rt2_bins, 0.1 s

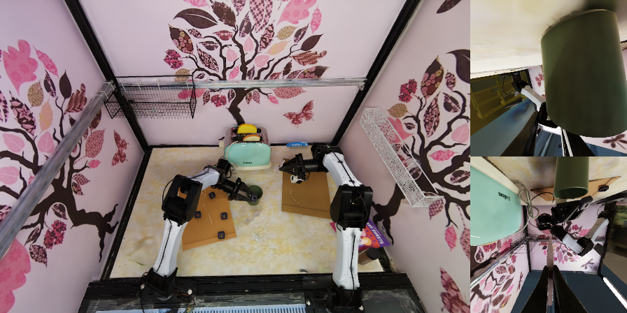R 461 -125 210, -3 98 -19, -100 -3 1, 9. L 369 8 99, -28 -93 -25, 93 -33 19, 31. Camera -85 39 907, 65 5 -76, 8 -100 0

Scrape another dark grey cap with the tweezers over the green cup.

0 128 128 128 128 128 128 255 128 128 131 124 129 127 200
